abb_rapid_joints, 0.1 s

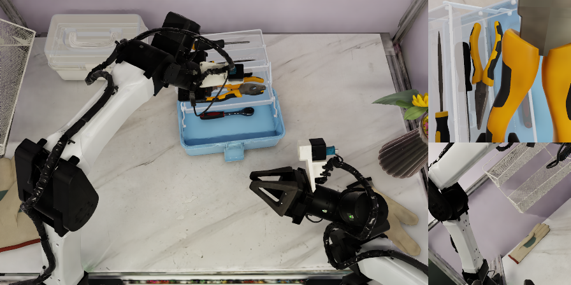R joints 22 63 8 71 -51 54, 193 -80 245, 26 95 18, 75 -8 -66, 30. L joints -29 120 114 -51 16 63, 445 5 188, 32 -50 -80, -92 2 -38, 12. Camera 1 4 855, 41 0 -91, 0 -100 0
T_ROB_R: MoveAbsJ [21.8,62.8,7.9,71.1,-51.4,54.0], vmax, fine, tool0;
T_ROB_R: g_MoveTo 29.7;
T_ROB_L: MoveAbsJ [-29.3,120.2,113.7,-50.6,16.5,63.4], vmax, fine, tool0;
T_ROB_L: g_MoveTo 11.8;

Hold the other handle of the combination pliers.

T_ROB_R: g_MoveTo 30.9;
T_ROB_L: MoveAbsJ [-30.2,122.7,117.7,-53.2,11.2,64.9], vmax, fine, tool0;
T_ROB_L: g_MoveTo 0.0;
